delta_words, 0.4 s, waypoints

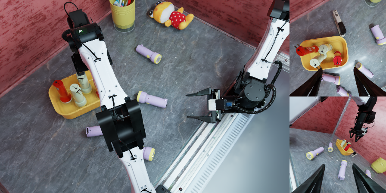R 149 689 372, -100 7 0, -3 -47 88, 61. L -174 669 516, -12 93 34, 93 -2 37, 69. Camera 862, 0 86 51, 100 0 0

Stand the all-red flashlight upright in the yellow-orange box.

R away 1 cw 1 tipright 1 open 1 L left 1 down 6 away 2 tipnear 1 open 1
